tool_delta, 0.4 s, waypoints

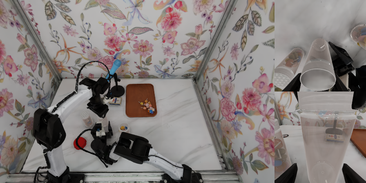R -213 836 439, -10 1 99, 99 -2 10, 76. L -212 739 450, -1 100 0, 80 0 -60, 55. Camera 894, 0 76 64, 100 0 0

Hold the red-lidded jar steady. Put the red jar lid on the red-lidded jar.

R493551396498484500500 L500519509500500500484
